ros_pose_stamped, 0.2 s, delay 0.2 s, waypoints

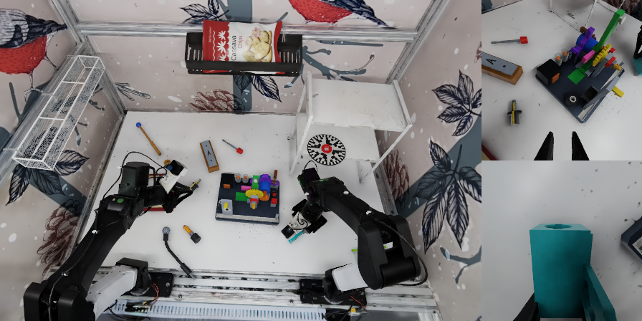R 199 -220 41, -13 12 -98, 76 65 -2, 36. L 257 165 172, 45 -68 -58, -75 -64 17, 16. Camera -108 -19 932, 54 2 -84, 4 -100 0
right_pose: {position: {x: 0.1987, y: -0.2199, z: 0.0407}, orientation: {x: -0.419, y: -0.904, z: -0.028, w: 0.084}}
right_gripper: {position: 0.0358}
left_pose: {position: {x: 0.2566, y: 0.1654, z: 0.1716}, orientation: {x: 0.823, y: -0.336, z: 0.378, w: 0.260}}
left_gripper: {position: 0.0160}

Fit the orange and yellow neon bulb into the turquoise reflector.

right_pose: {position: {x: 0.2016, y: -0.2190, z: 0.0466}, orientation: {x: -0.420, y: -0.904, z: -0.030, w: 0.074}}
right_gripper: {position: 0.0000}
left_pose: {position: {x: 0.2564, y: 0.1659, z: 0.1708}, orientation: {x: 0.821, y: -0.339, z: 0.378, w: 0.262}}
left_gripper: {position: 0.0148}
